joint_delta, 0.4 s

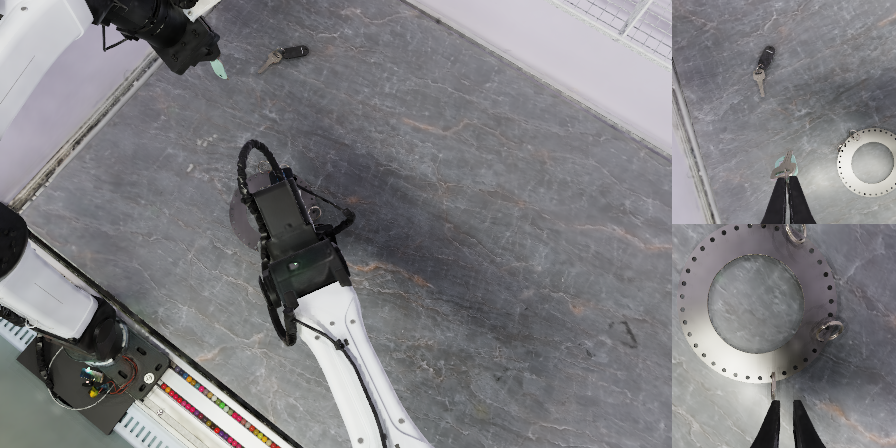R joints 60 132 108 -46 3 9, 274 151 43, 22 29 -93, 77 -64 -1, 11. L joints 16 101 95 -63 13 28, 400 384 185, 38 -12 -92, -26 -97 1, 1. Camera 169 7 769, 22 16 -96, 58 -81 0

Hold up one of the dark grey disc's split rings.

R504502514484490502499 L500500500500500500499
